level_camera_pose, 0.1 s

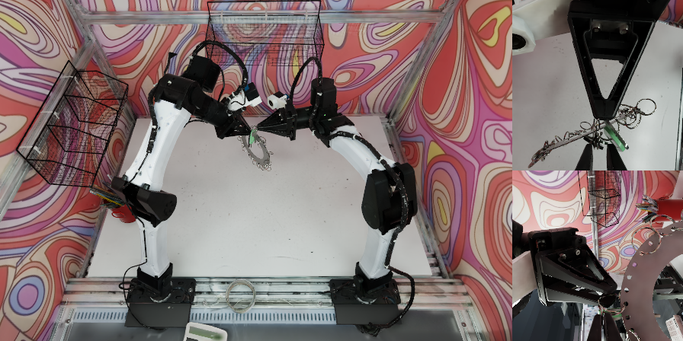R 5 586 545, -98 3 -21, 4 100 -3, 1. L -39 588 535, 68 72 14, 28 -8 -96, 11. Camera 937, -2 83 56, 100 2 0
R501646386402503479504600497001 L490647384568572514528492404011

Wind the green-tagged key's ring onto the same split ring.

R501646386402503478504600497000 L490647384567573514528492404010
